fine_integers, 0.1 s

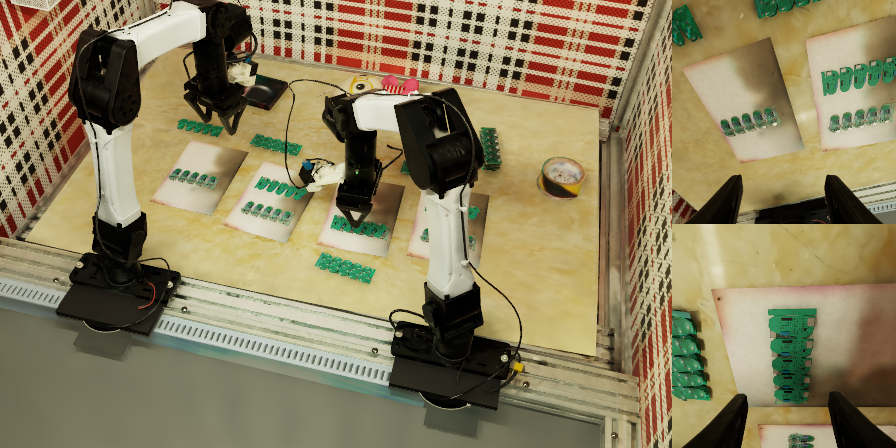R 243 -83 59, -1 -1 -100, 100 1 -1, 58. L 311 221 161, 0 1 -100, -34 -94 -1, 58. Camera -705 -290 1068, 66 18 -73, 26 -97 0
24328,-8339,5861,-22116,-22283,279,5776,31090,22143,16081,-30892,5360,74,5776

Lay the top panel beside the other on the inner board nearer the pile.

24489,-8408,5216,-22108,-22281,296,5852,31054,22153,16108,-30897,5325,97,5797
